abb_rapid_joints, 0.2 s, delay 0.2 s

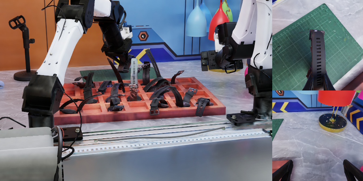R joints 4 89 19 46 11 3, 374 -317 82, 91 -15 -40, -14 -99 4, 96. L joints -29 142 124 -40 9 6, 519 -5 70, 39 -37 -84, -61 -79 7, 19. Camera -1071 299 471, 93 -21 -30, -22 -98 0
T_ROB_R: MoveAbsJ [3.6,89.0,19.2,45.9,10.9,2.7], vmax, fine, tool0;
T_ROB_R: g_MoveTo 96.4;
T_ROB_L: MoveAbsJ [-29.1,141.5,124.1,-40.4,9.0,5.7], vmax, fine, tool0;
T_ROB_L: g_MoveTo 19.0;

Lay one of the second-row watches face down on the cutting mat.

T_ROB_L: MoveAbsJ [-29.2,142.0,121.1,-35.3,9.6,5.7], vmax, fine, tool0;
T_ROB_L: g_MoveTo 14.3;
